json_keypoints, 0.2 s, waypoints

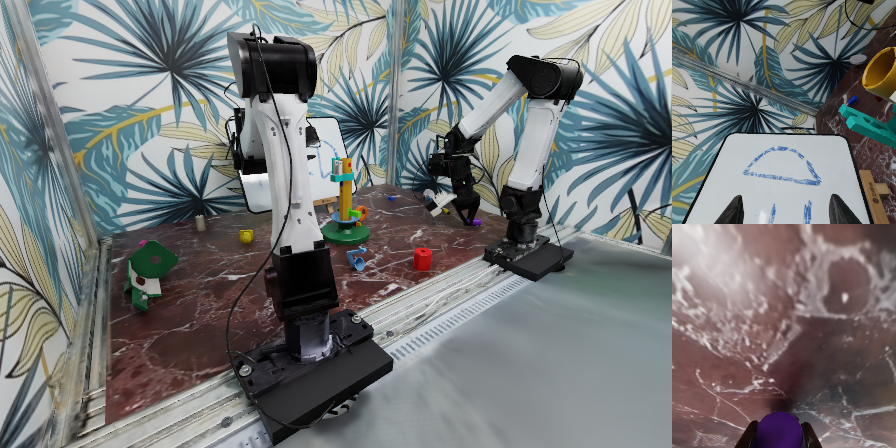R 173 -354 25, -18 -20 -96, 75 -66 0, 22. L 404 63 248, 22 -98 0, -42 -9 -90, 46. Camera -301 462 349, 77 -53 -36, -57 -82 0
{"right": {"points": [195.1, -330.2, 140.8, 157.6, -340.5, 25.3, 189.2, -368.3, 25.2]}, "left": {"points": [378.2, 180.2, 248.3, 390.2, 60.0, 218.6, 417.8, 66.0, 277.8]}}

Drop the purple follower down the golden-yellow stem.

{"right": {"points": [206.0, -317.3, 179.3, 197.6, -325.6, 59.4, 211.9, -339.5, 61.1]}, "left": {"points": [359.2, 179.3, 281.8, 371.9, 62.5, 240.7, 416.4, 69.0, 288.5]}}
